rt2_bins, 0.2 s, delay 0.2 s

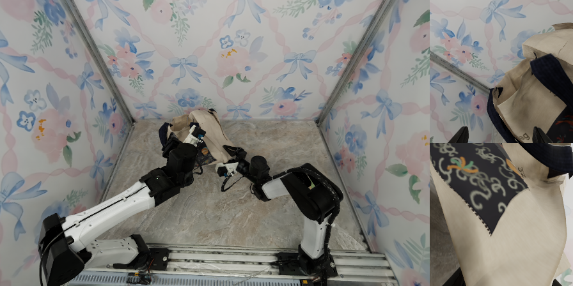R 394 -3 163, 67 74 -2, 28 -23 93, 61. L 337 160 323, 95 25 -18, 5 -71 -70, 59. Camera -94 2 850, 62 4 -78, 3 -100 -3

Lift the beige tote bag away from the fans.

0 128 127 126 129 134 129 199 110 145 127 123 142 101 90
